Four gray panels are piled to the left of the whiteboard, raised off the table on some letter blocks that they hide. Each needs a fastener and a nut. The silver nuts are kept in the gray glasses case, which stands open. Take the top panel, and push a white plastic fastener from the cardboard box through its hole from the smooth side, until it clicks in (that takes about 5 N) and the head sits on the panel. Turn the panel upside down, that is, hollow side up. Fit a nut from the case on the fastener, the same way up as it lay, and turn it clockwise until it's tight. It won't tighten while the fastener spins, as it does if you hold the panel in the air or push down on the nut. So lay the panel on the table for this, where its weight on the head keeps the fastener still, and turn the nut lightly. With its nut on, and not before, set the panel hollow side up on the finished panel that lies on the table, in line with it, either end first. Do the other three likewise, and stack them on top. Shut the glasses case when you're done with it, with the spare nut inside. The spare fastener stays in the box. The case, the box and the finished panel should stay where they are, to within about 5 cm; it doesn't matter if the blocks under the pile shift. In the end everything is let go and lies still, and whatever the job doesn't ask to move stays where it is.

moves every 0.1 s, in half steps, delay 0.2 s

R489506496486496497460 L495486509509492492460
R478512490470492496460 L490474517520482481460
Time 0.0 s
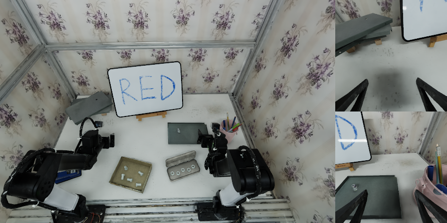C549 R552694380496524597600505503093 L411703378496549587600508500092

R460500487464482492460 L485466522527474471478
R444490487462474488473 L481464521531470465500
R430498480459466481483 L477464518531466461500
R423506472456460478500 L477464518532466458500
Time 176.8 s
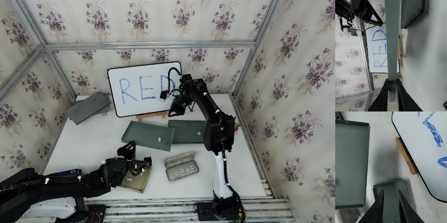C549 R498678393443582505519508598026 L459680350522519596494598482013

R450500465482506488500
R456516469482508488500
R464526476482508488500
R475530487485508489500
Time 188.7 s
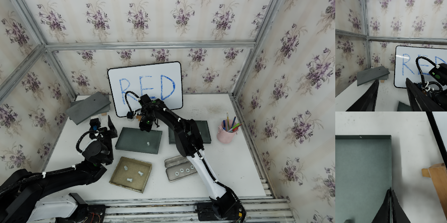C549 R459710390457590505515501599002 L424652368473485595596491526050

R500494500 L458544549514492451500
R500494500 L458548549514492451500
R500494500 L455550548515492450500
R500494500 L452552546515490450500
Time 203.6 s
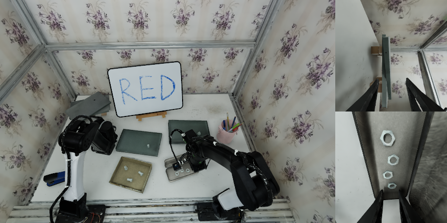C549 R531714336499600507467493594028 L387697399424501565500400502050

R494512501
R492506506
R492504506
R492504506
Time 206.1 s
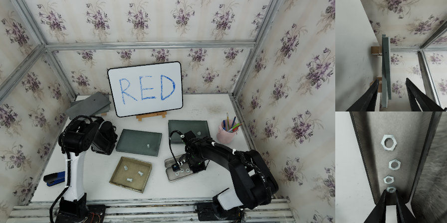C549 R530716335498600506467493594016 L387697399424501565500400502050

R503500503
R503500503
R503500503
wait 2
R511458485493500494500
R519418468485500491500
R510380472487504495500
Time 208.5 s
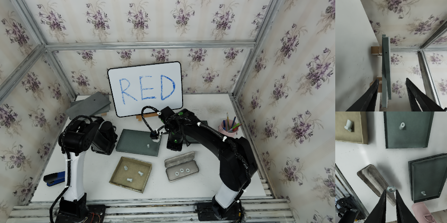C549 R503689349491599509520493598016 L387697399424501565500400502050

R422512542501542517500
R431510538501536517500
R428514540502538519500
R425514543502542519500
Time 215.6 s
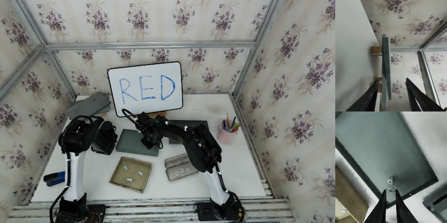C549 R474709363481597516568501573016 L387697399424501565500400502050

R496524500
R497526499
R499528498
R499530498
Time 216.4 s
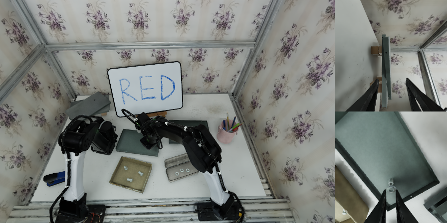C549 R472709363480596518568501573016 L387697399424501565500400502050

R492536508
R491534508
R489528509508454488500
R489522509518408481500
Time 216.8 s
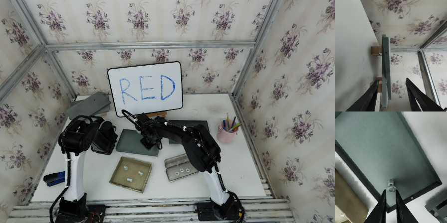C549 R473711363481597517568501573016 L387697399424501565500400502050

R491520508526370474500
R491522508529350470500
R492522506530340468500
R492522506532336467500
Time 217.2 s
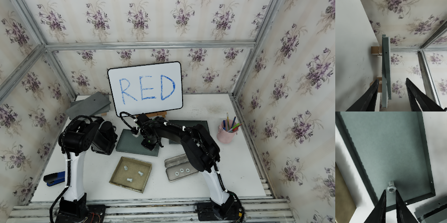C549 R472711364481597517535490593016 L387697399424501565500400502050

R493522505522380475500
R493524505512424482500
R494524502506460489500
R494524502501478493500
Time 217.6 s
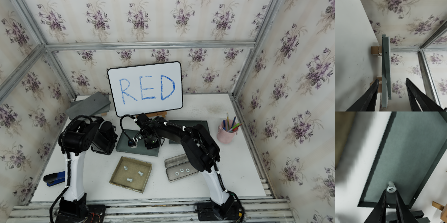C549 R473711364480596518469477592016 L387697399424501565500400502050

R494524502499486494500
R496524502498492494500
R497522499496496495500
R499514498
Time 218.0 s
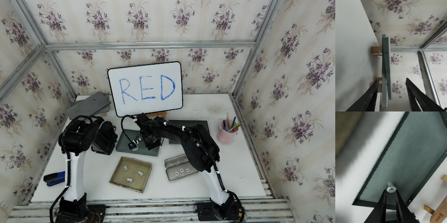C549 R472712365481596518457475587016 L387697399424501565500400502050

R497506497
R497504497
R497502497
R497502497
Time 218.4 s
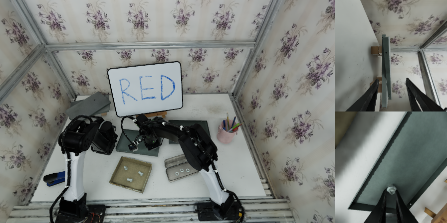C549 R472713365482597517456477586016 L387697399424501565500400502050

R497502497
R497502497
R497502497
R497502497
R497502497
hold
R497502497
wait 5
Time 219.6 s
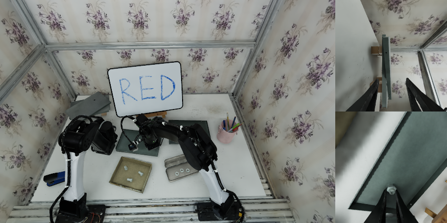C549 R472714365483597517456477587016 L387697399424501565500400502050

R506508493497500499500
R514514487496500495500
R519516483490500487500
R525516478482500479500
R525516478477498473500
R527512476476498469500
R528508475478498468500
R528506475478496468500
R530504474477496466500
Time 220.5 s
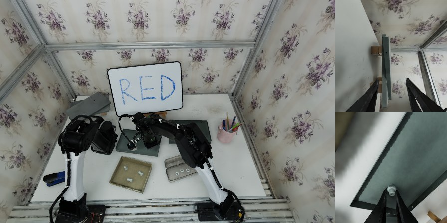C549 R472714365490599509455487588016 L387697399424501565500400502050

R532504473476496465500
R527504477483496470500
R523504482488494477500
R518504486492494482500
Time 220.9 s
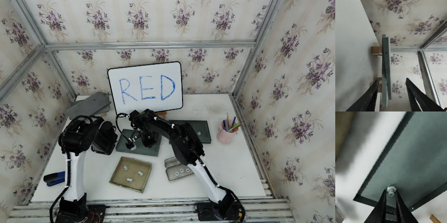C549 R472714365500600501454500589016 L387697399424501565500400502050

R511504491494494485500
R507504495494496487500
R507506495495496489500
R508504494494450492500
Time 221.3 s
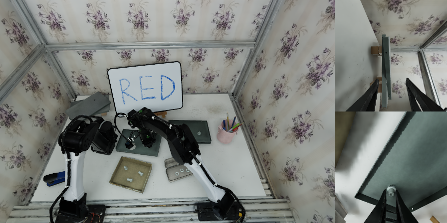C549 R472714365505600497454505589016 L387697399424501565500400502050

R508504494494404496500
R508504494490366498500
R508506492488346498500
R508504492494430496500
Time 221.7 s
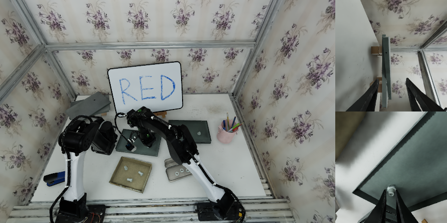C549 R472714366507600496442507581016 L387697399424501565500400502050

R508504492501516493500
R508504492505588491500
R508504492509626490500
R508504494511646489500
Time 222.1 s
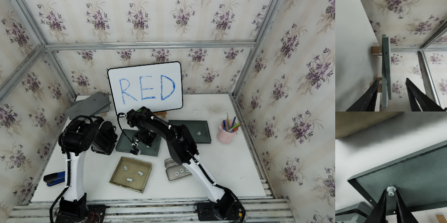C549 R472714366507600497417507555016 L387697399424501565500400502050

R509504496511656491500
R507502497513662490500
R509504496513664490500
R510504498513666490500
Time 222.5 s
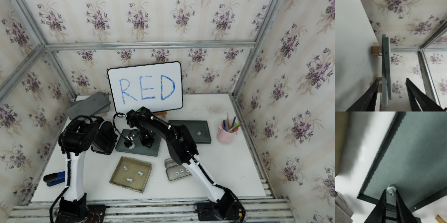C549 R472714365507600496471506595016 L387697399424501565500400502050

R511504500513666490500
R512504502513668490500
R512502503515668489500
R515502504515668489500
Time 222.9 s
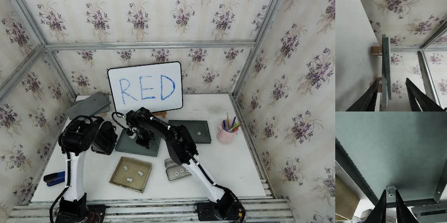C549 R471714364507600495548501588016 L387697399424501565500400502050

R515504504516668487500
R516504506516668487500
R519502509516668487500
R522504510515668485500
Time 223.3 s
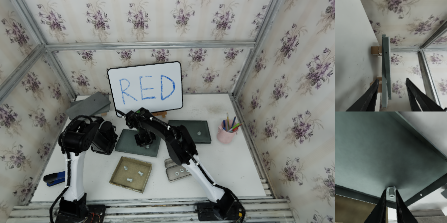C549 R469715363506600494596495527016 L387697399424501565500400502050

R524504509515668485500
R525502509514670483500
R527500508514670483500
R527500508513624484500
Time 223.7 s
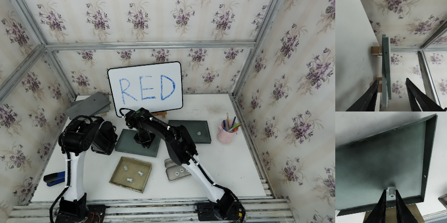C549 R469715364505600494586493449016 L387697399424501565500400502050

R528500510509576485500
R528500510507540486500
R528498510507520486500
R500500500500500500500
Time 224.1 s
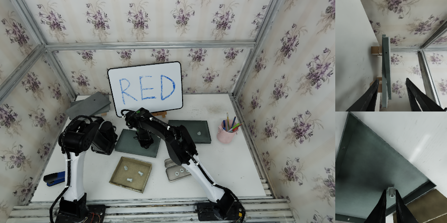C549 R468715364504600494544493411016 L387697399424501565500400502050

R500500500500500500500
hold
hold
hold
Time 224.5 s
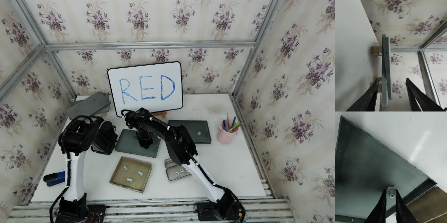C549 R468715364504600494540493409016 L387697399424501565500400502050

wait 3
R501496502500498500519
R501492502500498500519
R508482503504498498511
R518470507508498494500
R524462509512498493500
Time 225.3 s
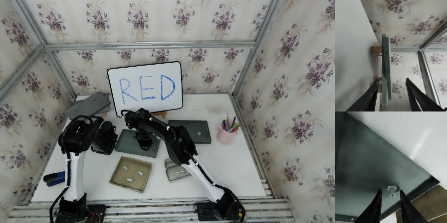C549 R467715364502600492540492409033 L387697399424501565500400502050

R528454510514498492500
R529454512512454493500
R528454510511408495500
R526454511507372497500
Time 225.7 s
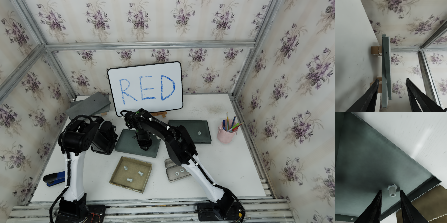C549 R466716364502600493542493409033 L387697399424501565500400502050

R526454511507354497500
R524454509506344499500
R524454509506340499500
R524454509504338500500
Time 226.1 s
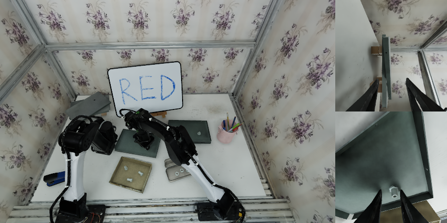C549 R467716363503600494583494445033 L387697399424501565500400502050

R522454510504336500500
R522454510506380499500
R522454510508424499500
R519454514510460498500
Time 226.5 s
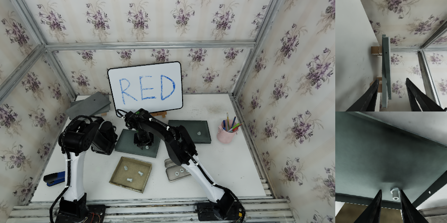C549 R467716363504600494599498517033 L387697399424501565500400502050

R519454514512480497500
R519454514512490497500
R519454514512494497500
R515458511510498498500
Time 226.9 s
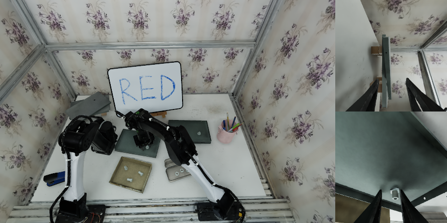C549 R468715363504600494592498539033 L387697399424501565500400502050

R513470505506500498500
R512488502
R508502499
R504506498
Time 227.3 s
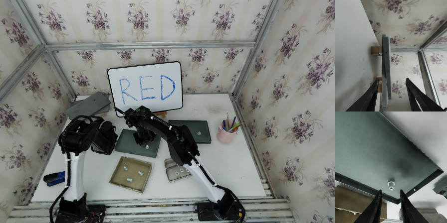C549 R469709364504600499591496542033 L387697399424501565500400502050

R499506498
R497506499
R498506501
R498506501
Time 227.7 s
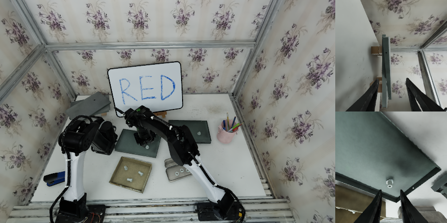C549 R470709364506600499591495542033 L387697399424501565500400502050

R498506501
R498506501
R498506501
R498506501
R498506501
R498506501
R498506501
R498506501
R498506501
R498504501
R495514504501500502500
R493518505
R492522506503500503500
R496522502
R501524497
R503520497499500498500
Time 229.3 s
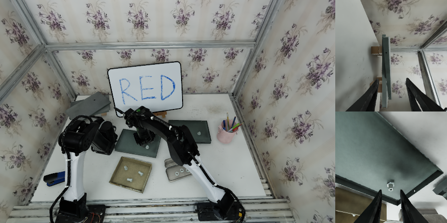C549 R469711365504600500591496541033 L387697399424501565500400502050

R506520493
R504518494497500497500
R506514493
R502508495
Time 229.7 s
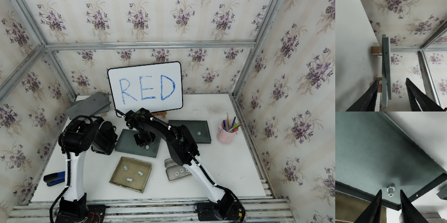C549 R469714364505600500591496541033 L387697399424501565500400502050

R503504497
R503502497
R503502497
R503502497
R503502497
R503502497
R503502497
R503502497
R503502497
R503502497
R503502497
R503502497
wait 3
R500500500500500500478
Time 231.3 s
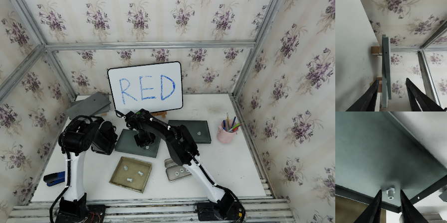C549 R469715364505600499591496541033 L387697399424501565500400502050

R500500500500500500478
R500500500500500500488
R500500500502500499493
R500500500502500499493
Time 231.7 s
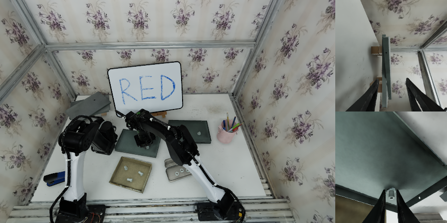C549 R469715364505600498591496541019 L387697399424501565500400502050

R500500500502500499493
hold
R501502502
R501502502504546500490
R501502502506594499490
R501502502508632499504
R501502502508652499500
R501502502508662499490
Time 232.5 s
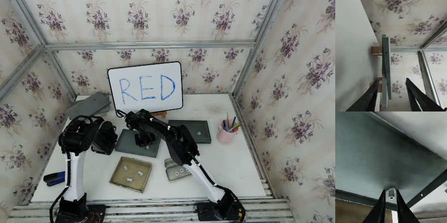C549 R469715364505600499598495519018 L387697399424501565500400502050

R500502504509666501490
R498502505509650501504
R496502506509632501500
R496502506509604501490
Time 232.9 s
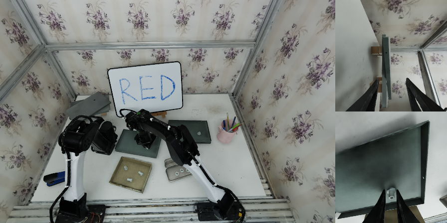C549 R470715364506600497584493447018 L387697399424501565500400502050

R494502507509582501490
R495504509507554501504
R496502511506532499500
R498504510504518500490
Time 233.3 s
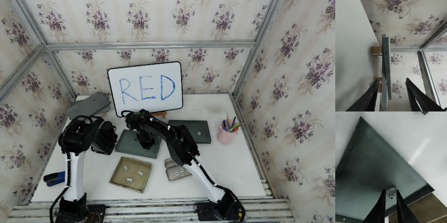C549 R470715363506600496548494413018 L387697399424501565500400502050

R496502511505508502490
R494502511507504501504
R494504511507504501500
R494504511505502502490
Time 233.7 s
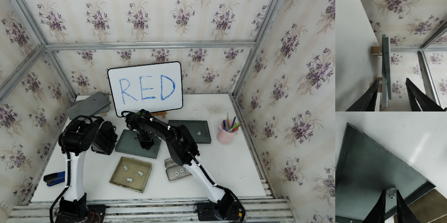C549 R470715363506600496540494409018 L387697399424501565500400502050

R495502513505502502490
R498498505505502502517
R498494501505502502517
R496458506504500500512
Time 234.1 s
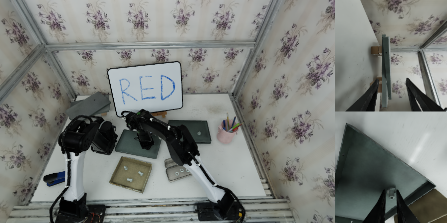C549 R470715363506600496539494408020 L387697399424501565500400502050

R494418516507500501500
R492422517505500502500
R504446505
R518484490494460492500
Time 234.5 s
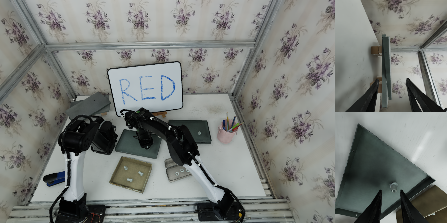C549 R468710365503600499539498408034 L387697399424501565500400502050

R519496489493420490500
R513496494493386494500
R510496498493366494500
R508496499494358496500
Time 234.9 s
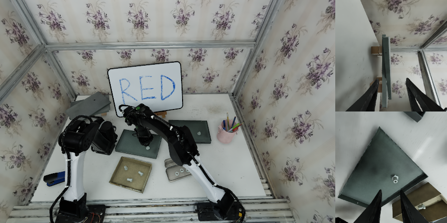C549 R468706365503600499555498417034 L387697399424501565500400502050

R508496499494354496500
R504492500495352498500
R504492500495350498500
R496486495496374502500
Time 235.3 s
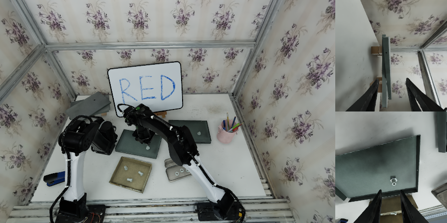C549 R468706364504600499594496467034 L387697399424501565500400502050

R487482490499400503500
R481476486502422504500
R476470484503432507500
R472466481504436509500
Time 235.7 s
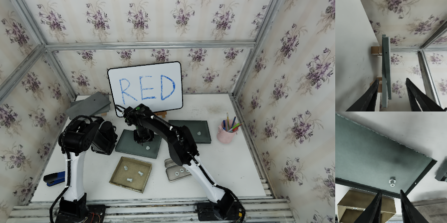C549 R468706364504600499597496522034 L387697399424501565500400502050

R471460482505438511500
R469454483506440515500
R465446485507440517500
R464440483508442518500
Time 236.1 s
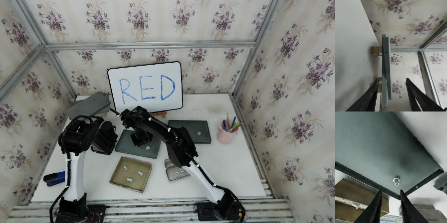C549 R466707361505600499588496547034 L387697399424501565500400502050

R462434483509442520500
R461434484509442522500
R460436482508442523500
R459442481508442523500
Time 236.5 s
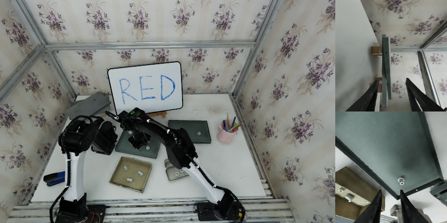C549 R464705358503600500571498570034 L387697399424501565500400502050

R457444481508440523500
R450450485510442524500
R442452488511442526500
R450454491510456524500
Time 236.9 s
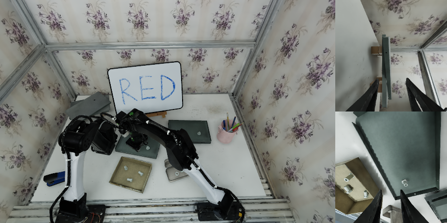C549 R460704355498600501551500586034 L387697399424501565500400502050

R462464492508468518500
R473474494504478515500
R478478494504482514500
R480478493504484514500
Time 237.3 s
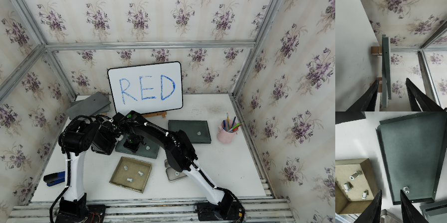C549 R456704354494600503535500594034 L387697399424501565500400502050

R478474494504486515500
R475474493504486515500
R473468494504486515500
R472462495505488517500
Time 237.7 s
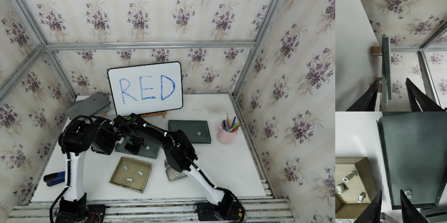C549 R457709354496600502530500595034 L387697399424501565500400502050

R474458496503490516500
R479458496503492516500
R479454496503492516500
R480454498504494515500
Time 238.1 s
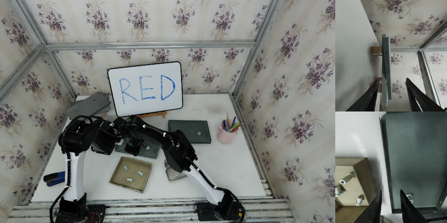C549 R456710353495600502528500596034 L387697399424501565500400502050

R480452498504494515500
R480450498504494515500
R481454497504494514500
R484468498502496510500
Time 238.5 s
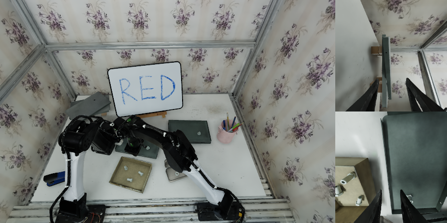C549 R456709353494600502527500596034 L387697399424501565500400502050

R490488498
R494500501
R496502502
R497502503
